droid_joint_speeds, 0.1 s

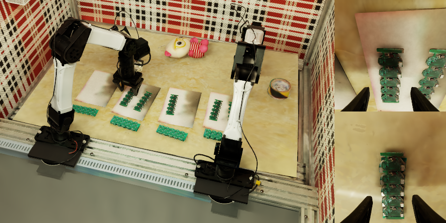R joints -2 142 125 -60 -3 -13, 532 -309 33, 21 5 -98, 20 -98 -1, 57. L joints -30 108 72 -54 0 -21, 289 140 37, -1 1 -100, -15 -99 -1, 58. Camera -705 -290 1068, 66 18 -73, 26 -97 0

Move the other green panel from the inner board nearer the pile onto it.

[0.22, -0.56, -0.91, 0.34, 0.10, 0.31, 0.35, 0.41, -0.14, 0.06, -0.18, 0.00, 0.27, 0.35]
